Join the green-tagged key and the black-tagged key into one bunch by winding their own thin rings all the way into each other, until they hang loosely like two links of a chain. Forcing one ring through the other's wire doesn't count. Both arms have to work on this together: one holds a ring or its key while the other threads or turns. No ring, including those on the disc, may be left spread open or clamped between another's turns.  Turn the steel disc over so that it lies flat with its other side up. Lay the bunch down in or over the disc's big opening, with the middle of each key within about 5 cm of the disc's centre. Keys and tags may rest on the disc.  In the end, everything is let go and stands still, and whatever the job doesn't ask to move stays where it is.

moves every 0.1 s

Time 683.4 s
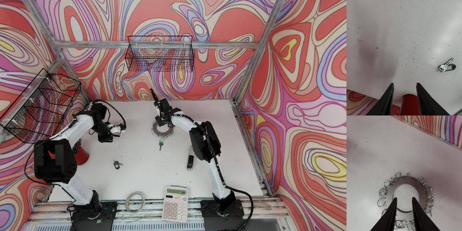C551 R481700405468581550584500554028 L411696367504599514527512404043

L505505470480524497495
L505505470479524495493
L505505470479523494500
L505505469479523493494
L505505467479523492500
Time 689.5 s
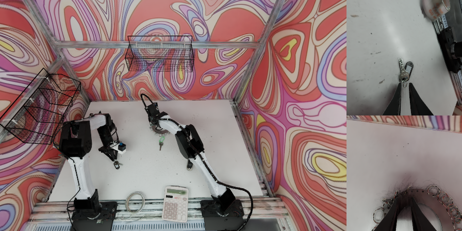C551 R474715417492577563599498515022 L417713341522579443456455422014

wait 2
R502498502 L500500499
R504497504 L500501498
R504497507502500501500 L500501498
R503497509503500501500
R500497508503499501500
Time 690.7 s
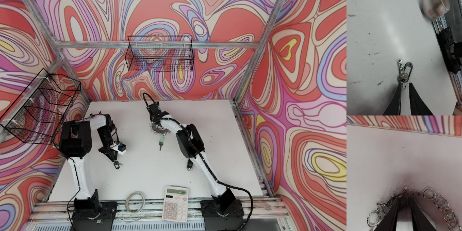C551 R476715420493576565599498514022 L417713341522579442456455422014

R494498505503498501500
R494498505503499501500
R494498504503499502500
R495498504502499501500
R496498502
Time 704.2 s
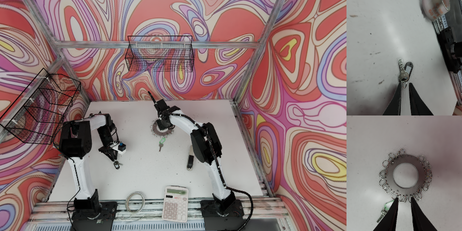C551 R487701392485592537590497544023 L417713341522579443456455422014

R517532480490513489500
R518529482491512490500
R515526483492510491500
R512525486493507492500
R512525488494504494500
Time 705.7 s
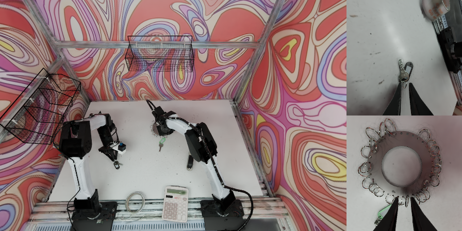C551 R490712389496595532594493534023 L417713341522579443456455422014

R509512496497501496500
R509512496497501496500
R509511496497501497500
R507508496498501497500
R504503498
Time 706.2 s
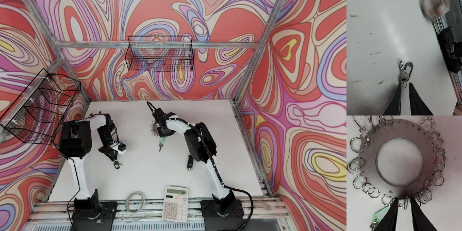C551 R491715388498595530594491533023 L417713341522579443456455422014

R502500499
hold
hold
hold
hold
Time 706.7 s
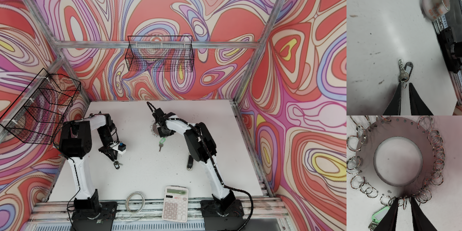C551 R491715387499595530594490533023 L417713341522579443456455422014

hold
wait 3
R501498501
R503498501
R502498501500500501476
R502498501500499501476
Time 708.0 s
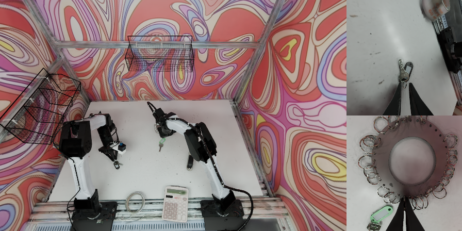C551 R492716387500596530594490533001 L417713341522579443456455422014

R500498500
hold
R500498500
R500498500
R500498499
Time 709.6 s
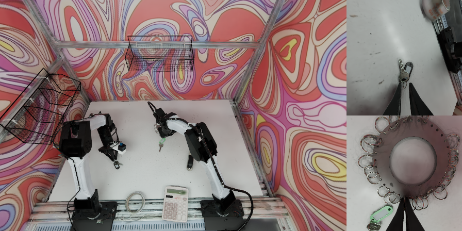C551 R492716387498596530594491534001 L417713341522579443456455422014

hold
hold
hold
hold
hold
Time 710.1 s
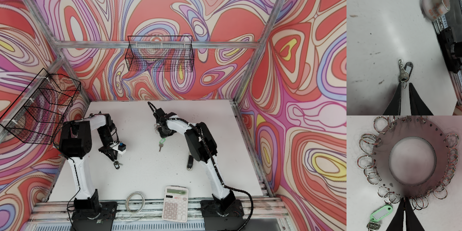C551 R492716387499596529594491534001 L417713341522579443456455422014

hold
R499498501
hold
R499494501
R499488501
R499483502
R498477504
R496472507503501502499
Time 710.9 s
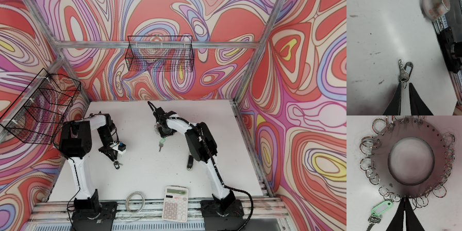C551 R493713386500596527594490534001 L417713341522579443456455422014

R496468508503501502499
R496466508503500502499
R497466508503500501499
R499467507
R499467506
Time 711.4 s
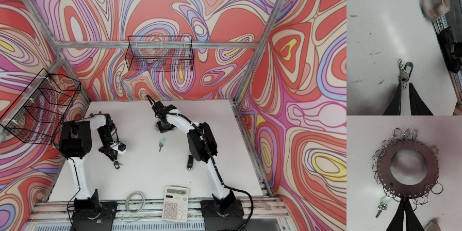C551 R492702389499596528594491533001 L417713341522579443456455422014

R500477505
R500488503
R500497501
R499499502
R498498504
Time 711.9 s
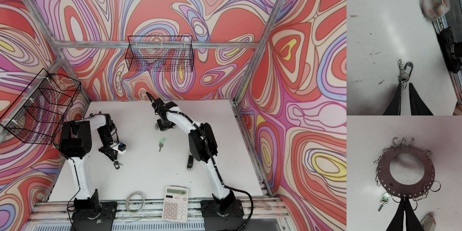C551 R492698388500596527594491533001 L417713341522579443456455422014

R497498505
R497498505
R497498505
R498499504
R498500504
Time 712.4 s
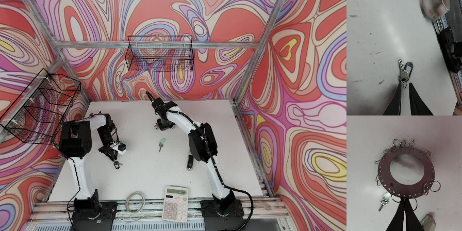C551 R492698389499596528594491534001 L417713341522579443456455422014

R499500503
R499501502
hold
hold
hold
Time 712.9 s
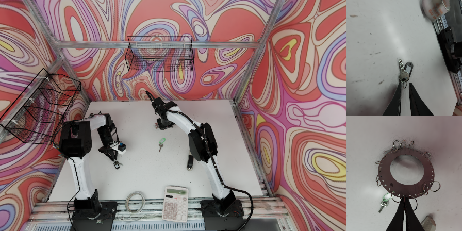C551 R492697390499595530594491533001 L417713341522579443456455422014

hold
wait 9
R502491500501499501499 L500500500500500500486
R504481500503499502499 L500500500500500500486
R504472500505498504499
R505462500506497505499
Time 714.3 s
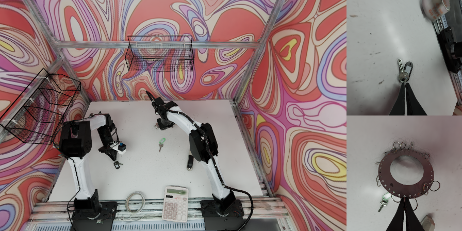C551 R492696390498595531593490534001 L417713341522579443456455422002

R506455501508497506499
R505453502508497506499
R506458501507497506499
R506462500506496506499
R510466499505494505499
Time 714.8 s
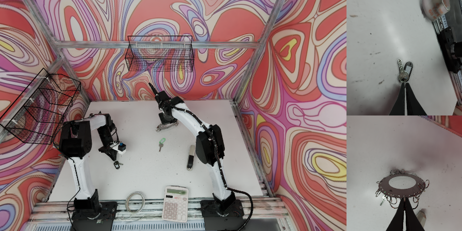C551 R495682391493592539593492536001 L417713341522579443456455422002

R514468499505492503499
R521474498502487500499
R526478499501482497499
R532485497498478494499
R536490495497476492499
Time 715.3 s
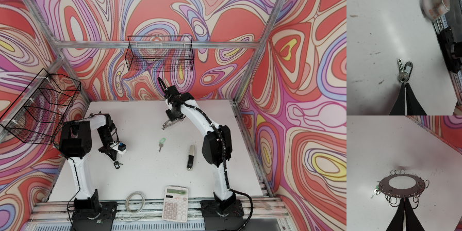C551 R503677393490591539587489547001 L417713341522579443456455422002

R537492492496474491499
R536492490496473491499
R536492489496472491499
R535491489496472491499
R535491489496472491499
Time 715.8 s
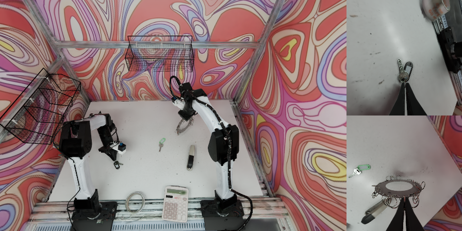C551 R522677393494595531567481572001 L417713341522579443456455422002

R535492490495473492499
R532491490496474493499
R528489491496476494499
R521488492498479495499
R510487493499484498499
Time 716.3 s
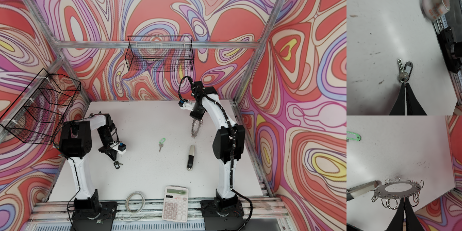C551 R535677392497597525545479587001 L417713341522579443456455422002

R507490493499487499499
R507489494499489499499
R508489495499490500499
R508489495499491500499
R508491495498492500499
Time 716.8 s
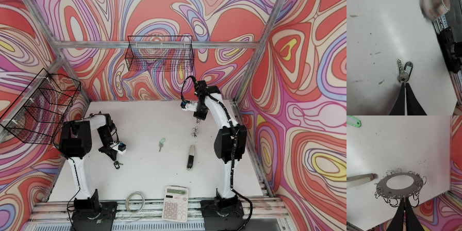C551 R539676392498597523534479592001 L417713341522579443456455422002

R507492494498492500499
R506492495498493500499
R504494495498494501499
R501494496499496501499
R500496495498497502499
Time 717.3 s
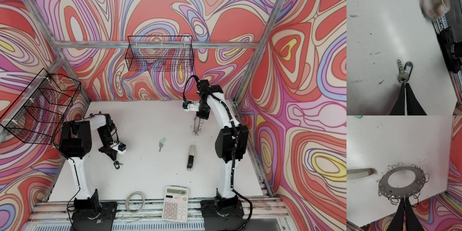C551 R542675392499597523528478594001 L417713341522579443456455422002

R499496495498498502499
R498496495498499502499
R498496496499499502499
R498495496
R498496497
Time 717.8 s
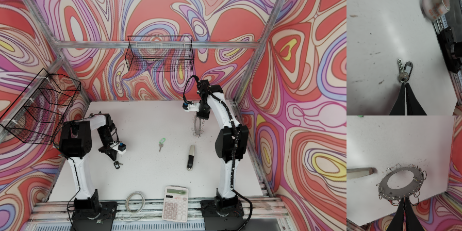C551 R542675391498598522527479594001 L417713341522579443456455422002

R498496497
R499497498
R500498499
R500497499
R499497500
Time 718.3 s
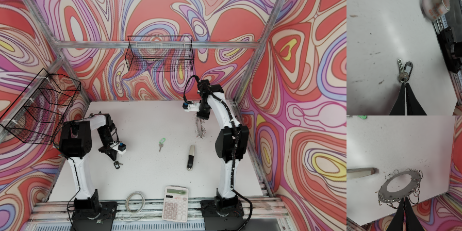C551 R542675391497598521527481594001 L417713341522579443456455422002

R499498500
R500498500
R500498500
R500498500
hold
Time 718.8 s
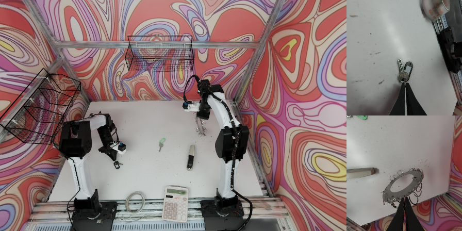C551 R542675391497598521527481594001 L417713341522579443456455422002

hold
hold
hold
hold
hold
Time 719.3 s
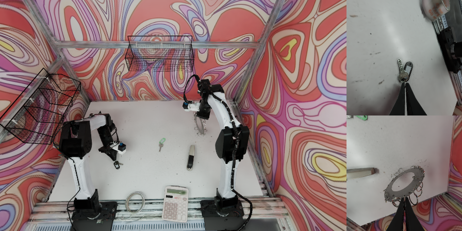C551 R542674390497598522527480594001 L417713341522579443456455422002

hold
hold
hold
hold
hold
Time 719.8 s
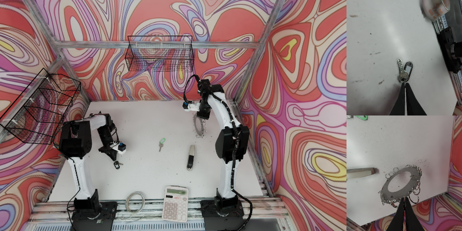C551 R542674390497598522527480594001 L417713341522579443456455422002

hold
hold
hold
hold
hold
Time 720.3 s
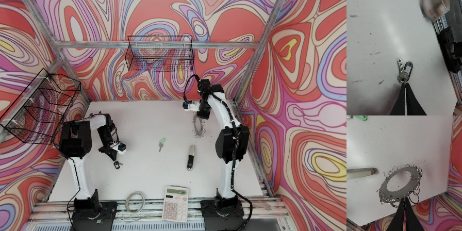C551 R542674391497597522527480594001 L417713341522579443456455422002

hold
hold
hold
hold
hold
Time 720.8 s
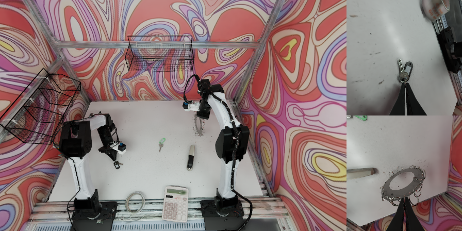C551 R542674391497597522527480594001 L417713341522579443456455422002

hold
hold
hold
hold
hold
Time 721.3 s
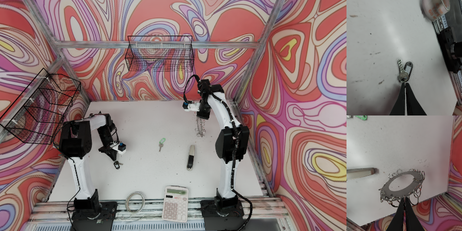C551 R542674391497598522527480594001 L417713341522579442456455422002

hold
hold
hold
hold
hold
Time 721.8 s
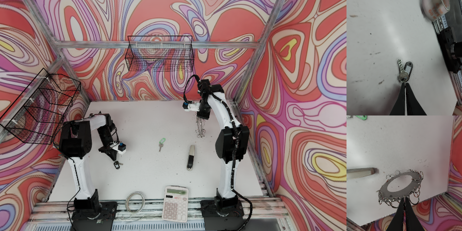C551 R542674391497598522527480594001 L417713341522579442456455422002

hold
hold
hold
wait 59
R500501500499507503499 L499489504502495505500
R500501500499514505499 L498479508504489509500
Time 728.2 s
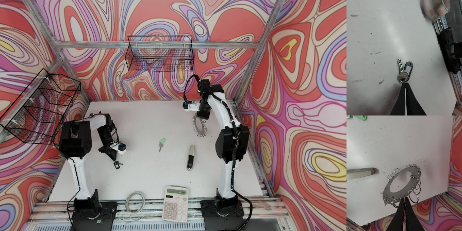C551 R542674391497598522529480594001 L417713341522579443459454421001

R500502500498520508499 L498471512506484513500
R500503500498524509499 L497464513508482515500
R500503500498526510499 L497463512508481516500
R499503501498527510499 L497464509507480517500
R498502502499527511499 L497467506505479516500
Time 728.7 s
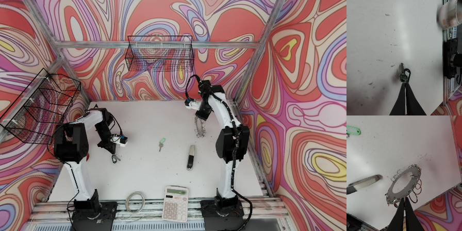C551 R542675390495598520554486583001 L417704348519588456483459410001

R496501504500528511499 L496468506506478516500
R493503505500525510499 L495468506507477514500
R489502507501523509499 L495467507508476514500
R481504510502516507499 L496467507508476513500
R475508511502510505499 L496468508509476512500
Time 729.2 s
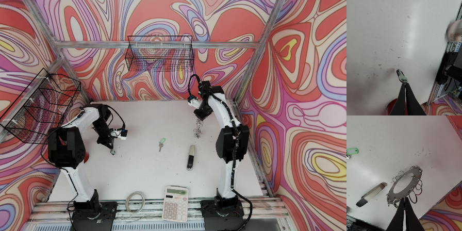C551 R541677390493598520574491566001 L416697352515593467511466407001

R465511513502505504499 L497469507509476511500
R460515515501503503499 L496468507510475511500
R460518518500503502499 L496468508511475510500
R461515521501503502499 L496467509511475510500
R462513521503503501499 L496470509512474508500
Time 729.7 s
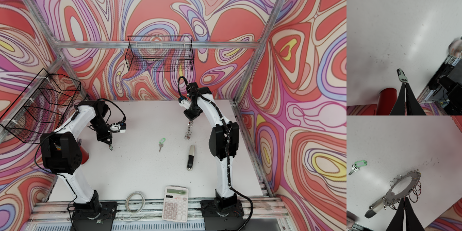C551 R526682394491598520576494564001 L415688355511597481542478412001

R463511519503503501499 L496474510513474508500
R464515518503503500499 L496479509513474507500
R465519518 L496483511514474506500
R467524516 L496488510514474505500
R469528515 L496491510515473505500
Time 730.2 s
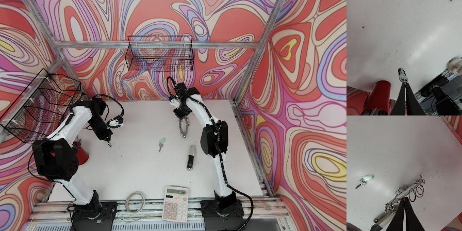C551 R512685399489597524576493564001 L415683357508599494567490427001

R471533513 L497492510512480504500
R472534514 L497492510510487503500
R473532514 L497492510509493502500
R473529515503502501499 L497493507507496502500
R476527513503502501499 L497493506507497502500
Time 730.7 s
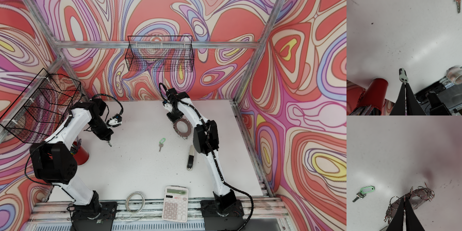C551 R503697401491597521577493564001 L414683358507600499576494435001

R477526513503501501499 L497493505506498502500
R480527512503501501499 L498493504506498501500
R482528512503501501499 L499495503504499501500
R486520511503501501499 L500498502
R488521508 L500501501
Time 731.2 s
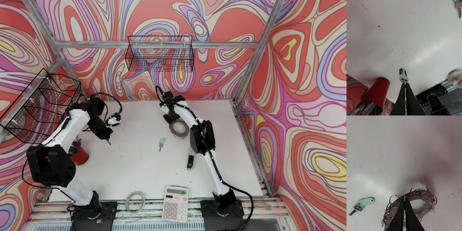C551 R498703404490597523577493563001 L414681359506600505577499437001

R490524506
R491526505
R492524503
R493523503
R494522502
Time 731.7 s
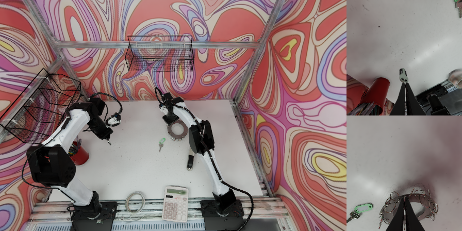C551 R497707405489597524577493563001 L414681359505600505577499437001

R494523502
R493524502
R493524502
R493521502
R495519501
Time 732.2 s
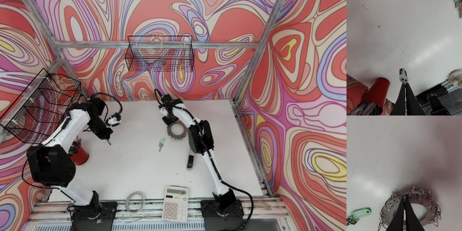C551 R496710405489597524577493563001 L414681359505600505577499437001

R495517501
R496516501
R496515501
R496515501
R496514500
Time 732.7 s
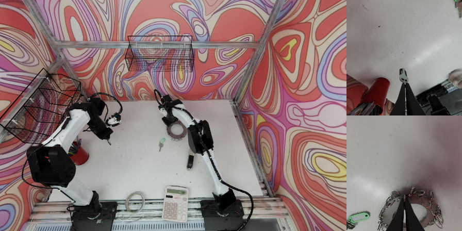C551 R495712406490596525577492563001 L414681359505600505577499437001

R498511499
R499505499
hold
hold
hold
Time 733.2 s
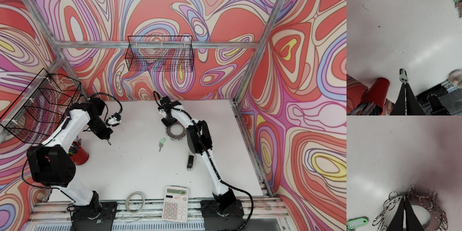C551 R495714405490597524577492563001 L414681359505600505577499437001

hold
hold
hold
hold
hold
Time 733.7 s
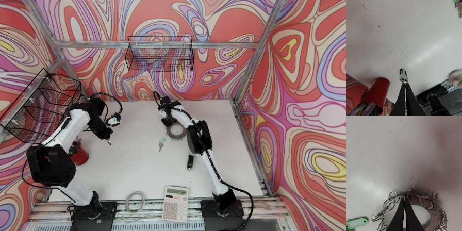C551 R495714405490597524577492563001 L414681359505600505577499437001

hold
hold
hold
hold
hold
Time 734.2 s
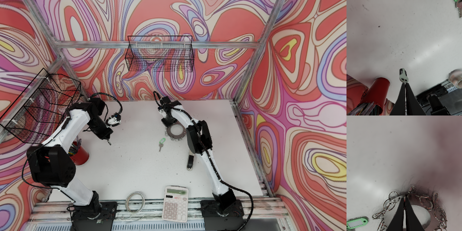C551 R495714405490597524577492563001 L414681359505600505577499437001

hold
hold
hold
hold
hold
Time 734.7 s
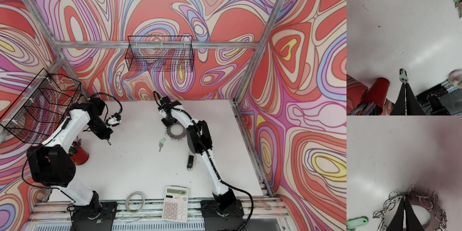C551 R495714405490597524577492563001 L414681359505600505577499437001

hold
hold
hold
hold
hold
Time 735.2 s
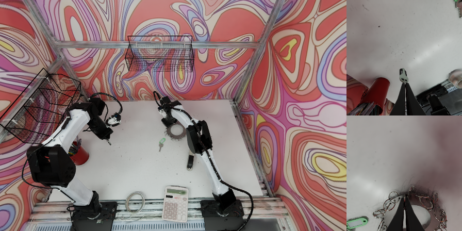C551 R495714405490597524577492563001 L414681359505600505577499437001

hold
hold
hold
hold
hold
